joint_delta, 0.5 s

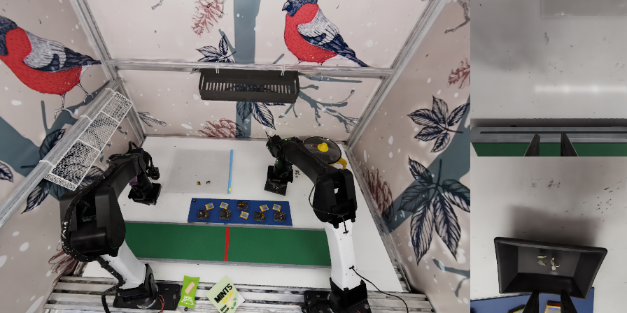R joints 22 133 115 -73 1 29, 418 -145 54, -1 -1 -100, -14 -99 1, 16. L joints 12 99 71 -62 1 11, 297 364 78, -1 0 -100, 0 -100 0, 20. Camera -82 29 809, 66 2 -75, 4 -100 1

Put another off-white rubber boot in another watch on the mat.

R495498471530495499501 L500500500500500500501
